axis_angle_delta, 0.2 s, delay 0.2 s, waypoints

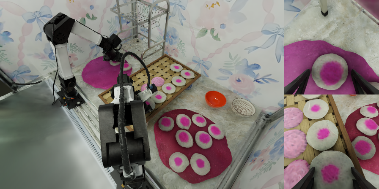R 258 -103 87, 63 -16 -76, -25 -97 -1, 69. L 388 393 25, 36 35 -86, 68 -74 -2, 91. Camera -20 -375 672, 41 46 -79, 74 -67 0

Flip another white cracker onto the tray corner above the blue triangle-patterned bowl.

right position: 0.0 0.0 -0.8; rotation: -0.65 0.76 -0.02 1.1; gripper: 5.4
left position: -0.1 0.1 -0.8; rotation: 0.78 0.54 -0.32 1.0; gripper: 9.3
